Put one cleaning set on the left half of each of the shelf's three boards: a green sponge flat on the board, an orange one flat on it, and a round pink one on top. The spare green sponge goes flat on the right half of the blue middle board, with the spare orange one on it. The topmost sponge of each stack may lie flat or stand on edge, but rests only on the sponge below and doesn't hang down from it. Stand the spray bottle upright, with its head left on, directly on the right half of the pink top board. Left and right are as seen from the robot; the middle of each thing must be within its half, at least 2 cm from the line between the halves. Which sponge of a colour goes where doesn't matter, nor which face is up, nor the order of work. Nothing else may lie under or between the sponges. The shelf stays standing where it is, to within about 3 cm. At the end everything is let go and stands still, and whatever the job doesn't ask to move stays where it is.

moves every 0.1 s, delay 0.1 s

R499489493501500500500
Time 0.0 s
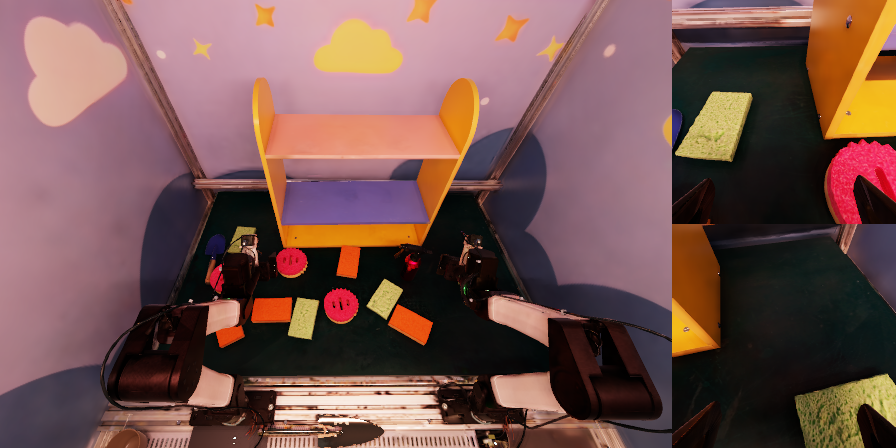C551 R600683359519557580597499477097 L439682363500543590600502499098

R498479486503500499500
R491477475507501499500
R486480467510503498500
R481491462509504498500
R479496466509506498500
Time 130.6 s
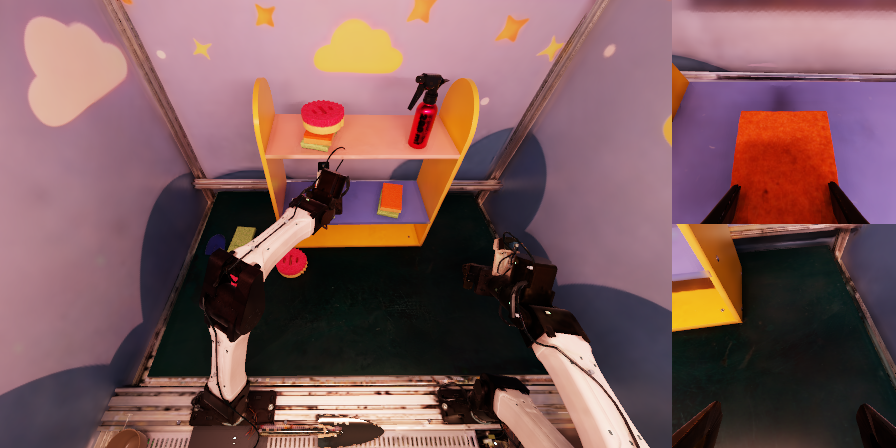C551 R601659337511562577599500486097 L492652398498559581600500502055

L500507509497503500490
L501508508498503500490
L501509508498503500490
L500510509
L500509510
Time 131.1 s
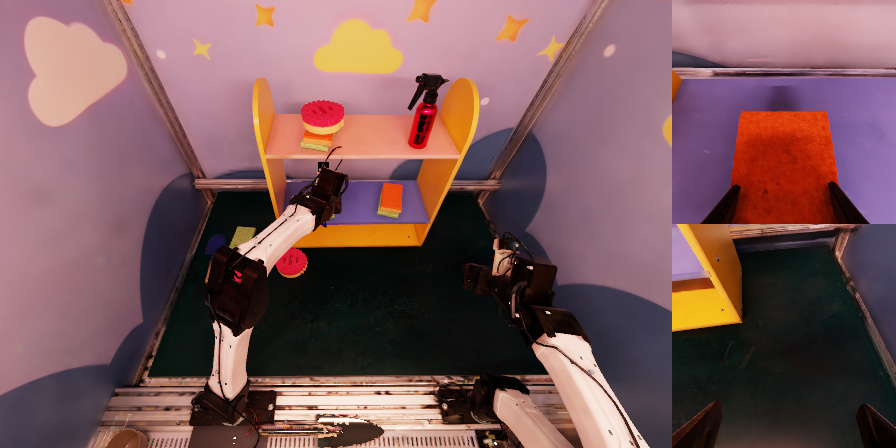C551 R601659337511562577599500486097 L491655399498561579600501502055

L500507510
L501504509
L501501509
L501500508
L501499508
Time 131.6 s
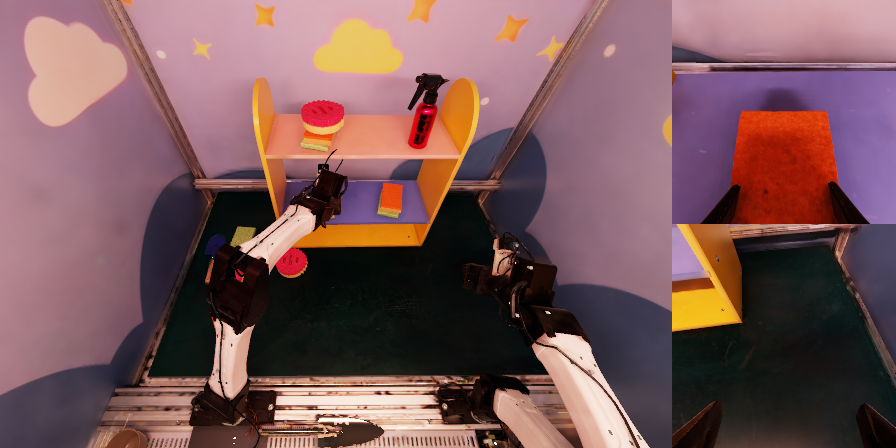C551 R601659337511562577599500486097 L491657400498562578600501501055

L501499508
L501499508
L501499508
L502497506
L502497503
L502497501
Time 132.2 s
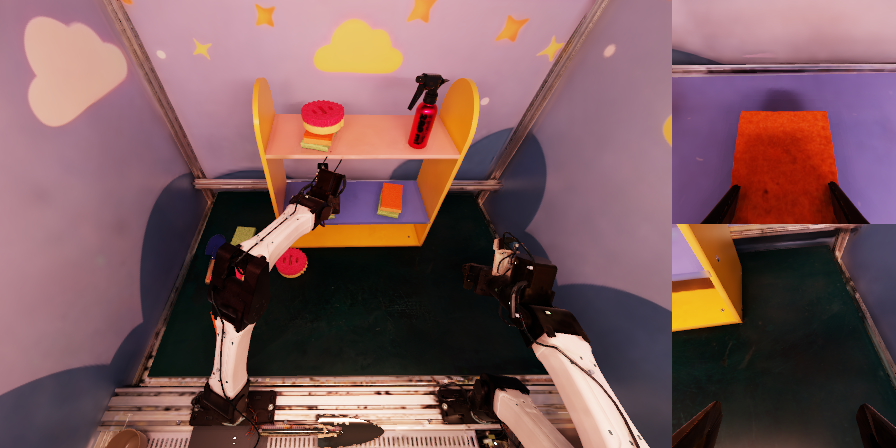C551 R601659337511562577599500486097 L491658401500562578600501500055

L502498501
hold
hold
hold
hold
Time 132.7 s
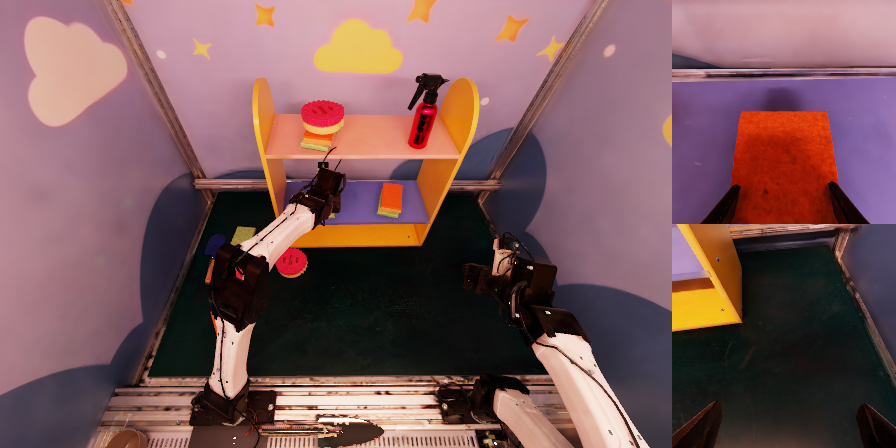C551 R601659337511562577599500486097 L491657402500561579600500499055

hold
L500501499500499500539
L500501499500499500539
L499501499500499500531
L498501500
hold
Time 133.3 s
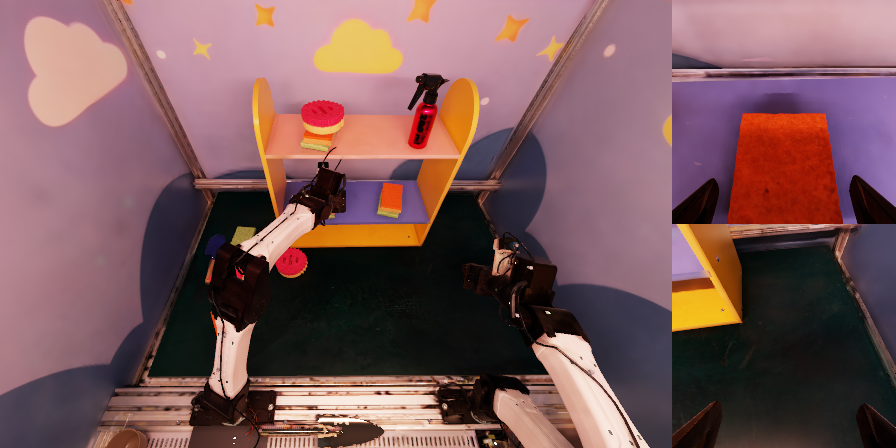C551 R601659337511562577599500486097 L491657402500561579600500499093

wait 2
L499493488
L499485476501499500500
L496478464504499500500
L497466455508500499500
L498456457512500498500
L495458459514500497500
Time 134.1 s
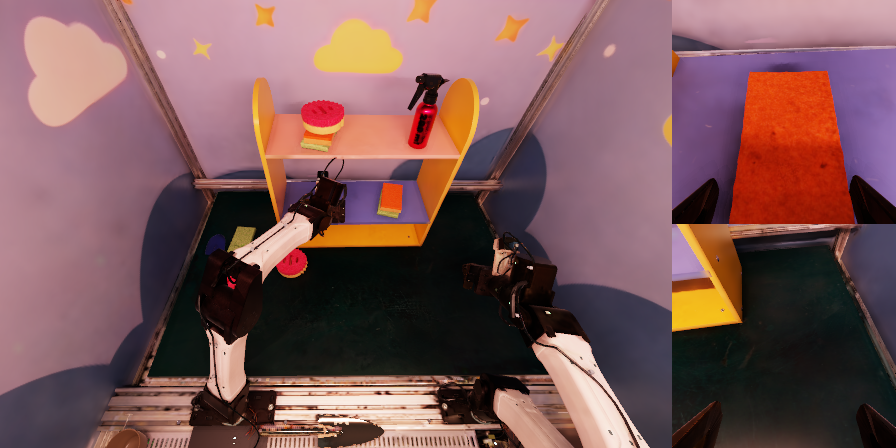C551 R601659337511562577599500486097 L490657391499562578600503499093

L492469459514500497500
L490480460513500498500
L488489462512501498500
L486492464512502498500
L483496465511503498500
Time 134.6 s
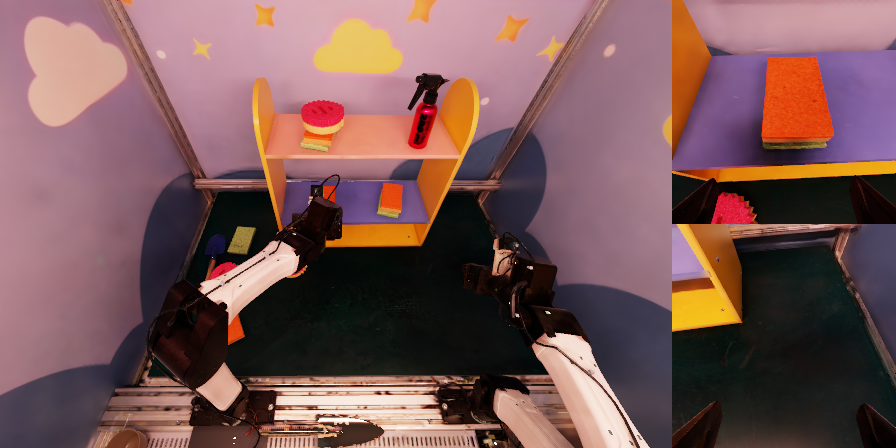C551 R601659337511562577599500486097 L487653375501553585600501498093

L482499468510504499500
L481501470510505498500
L481506470509506499500
L487502479507506498500
L488504482506507498505
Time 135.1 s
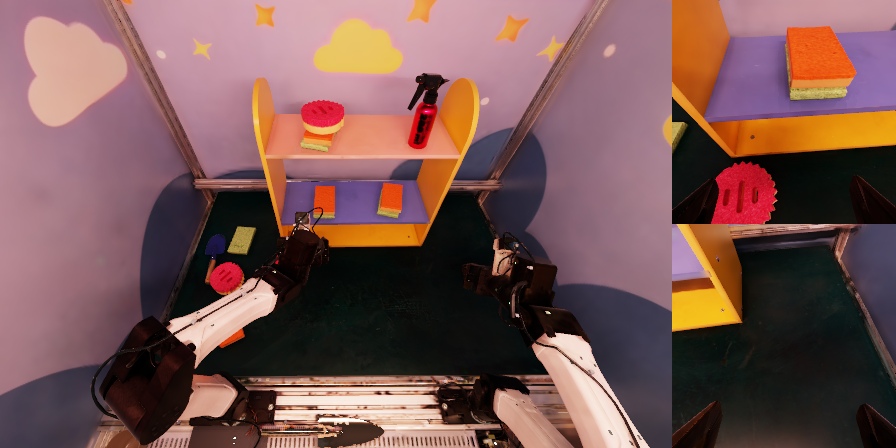C551 R601659337511562577599500486097 L478659361504547588600502495093

L485507484507508498505
L480517478506508499500
L487511483505508499500
L490510487506509498500
L489512489507509497500
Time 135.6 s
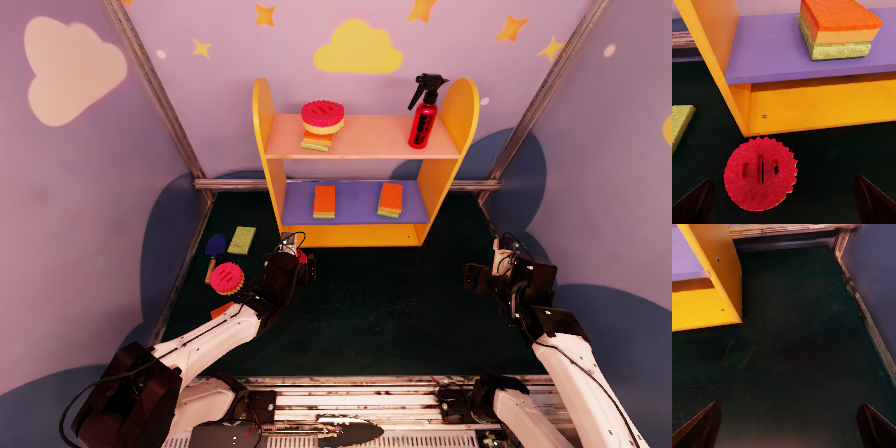C551 R601659337511562577599500486097 L470667353508544589600501490097

L483521486506509498500
L490514489505509499500
L495510495507510498500
L498508499508510497500
L495515499506509498500
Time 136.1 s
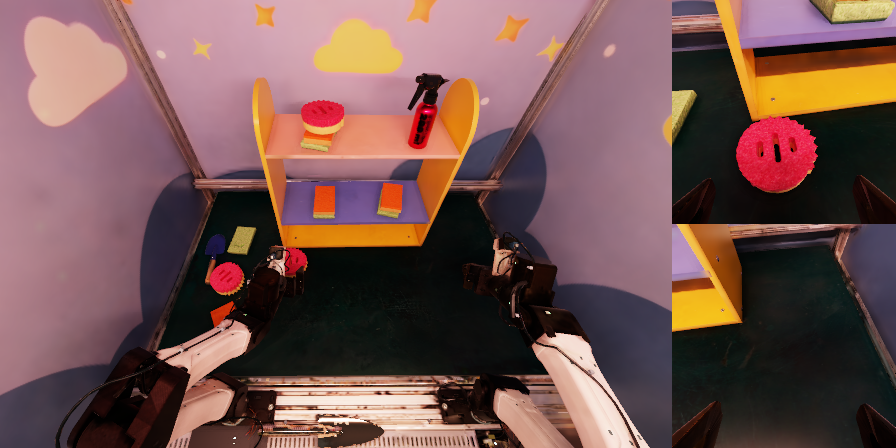C551 R601659337511562577599500486097 L462677349513542590599500486097

L498513498505508499500
L503506502506508499500
L505501506507507499500
L504502506506506499500
L503502504505505499500
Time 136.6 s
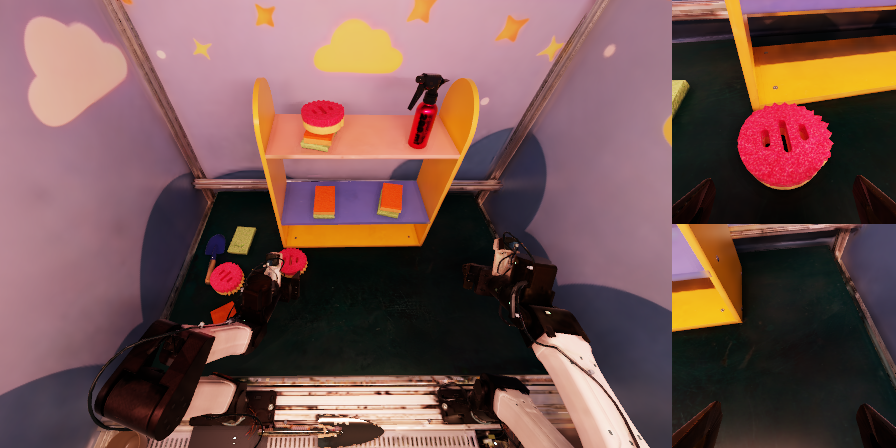C551 R601659337511562577599500486097 L460685350516542589598500482097

L504500503505505499500
L503500503504505499500
L503502502503505499500
L502502502503504500500
L504500501503504500500
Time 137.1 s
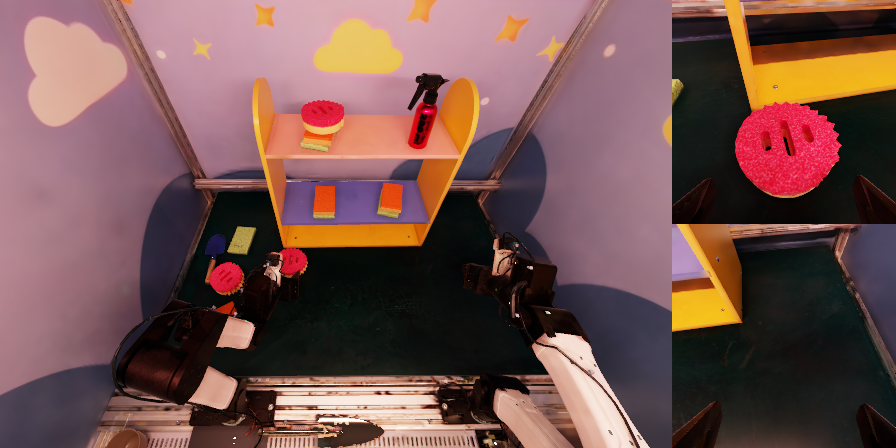C551 R601659337511562577599500486097 L459688352518540590598499481097

L504497500503504500500
L504495499503504500500
L503495499503504500500
L503497498502503500500
L503497498502503500500
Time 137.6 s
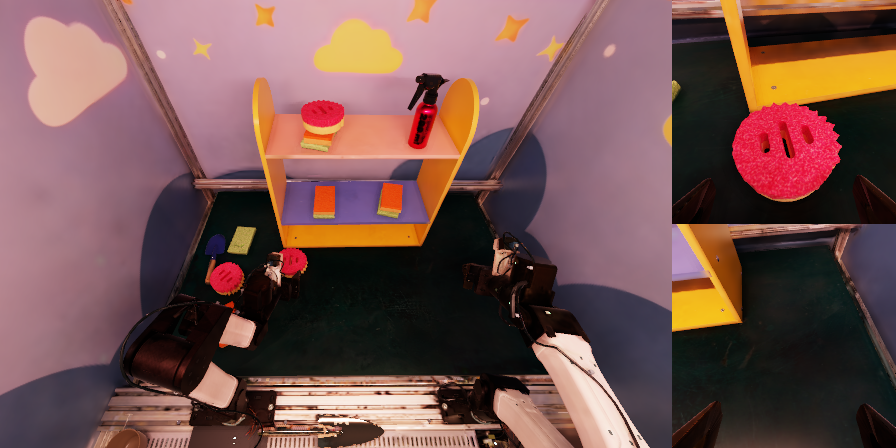C551 R601659337511562577599500486097 L459688353519539590598500479097

L502499497
L501500497
hold
hold
hold
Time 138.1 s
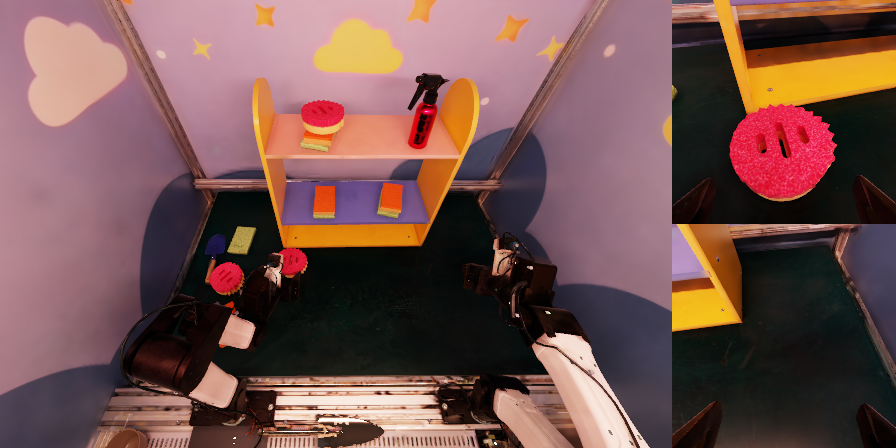C551 R601659337511562577599500486097 L460688352521538590597500477097

hold
hold
L501507509
L503513516
L504516521
L505507523
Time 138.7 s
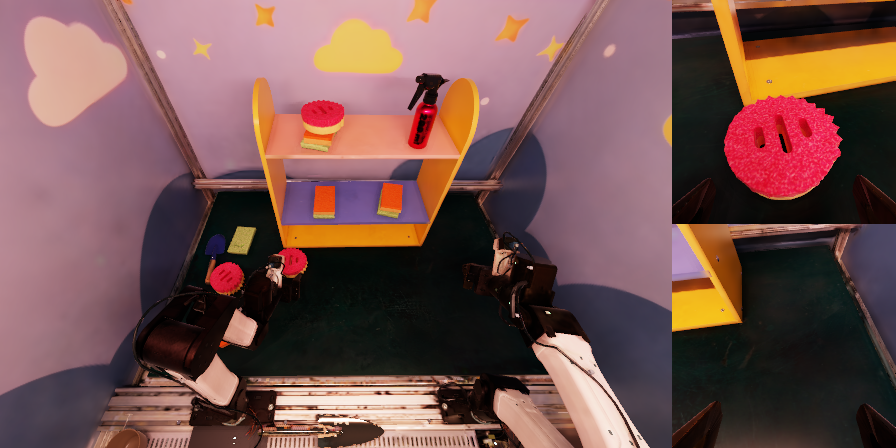C551 R601659337511562577599500486097 L460693353521541589597500477097

L505498522505500499500
L505497519505500499500
L504499516503500499500
L503500513
L503500512
